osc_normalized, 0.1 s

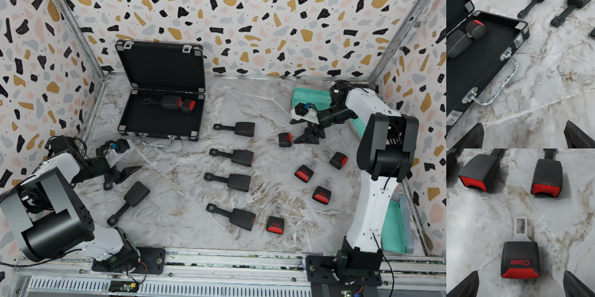R 431 -196 65, -4 74 -67, 100 6 0, 75. L 287 334 91, 57 -62 -54, -80 -56 -21, 73. Camera -94 32 823, 51 2 -86, 5 -100 0

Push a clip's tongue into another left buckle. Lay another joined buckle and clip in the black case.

[0.000, 0.000, 0.000, 0.000, 0.000, 0.000, -0.67, -0.092, 0.012, -0.010, -0.010, 0.039, 0.060, -0.66]
